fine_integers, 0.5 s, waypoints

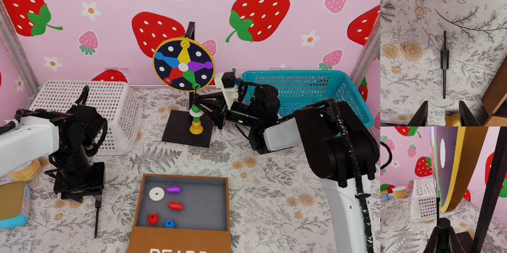R 502 -20 160, 37 93 5, 93 -37 -1, 14. L 246 241 87, 1 0 -100, 14 -99 0, 39. Camera -119 0 714, 69 1 -73, 1 -100 0
50240,-2003,16036,-14442,-9697,-15059,1426,24616,24098,8662,-31299,-2256,-132,3935

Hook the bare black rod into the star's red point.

50160,-2009,15988,-14382,-9747,-15006,4390,24507,23821,5893,-31396,-2157,-66,2384
